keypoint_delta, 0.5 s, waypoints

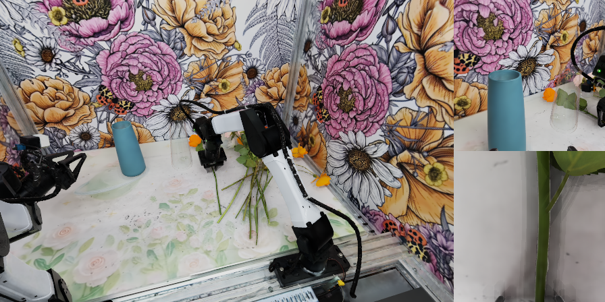R -62 619 761, -8 97 24, 95 0 30, 32. L -424 390 534, 36 -7 93, 93 -3 -36, 45. Camera 633, 0 57 82, 100 0 0

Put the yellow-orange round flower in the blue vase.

R503481500531500511470500492 L501499500494501502502500498
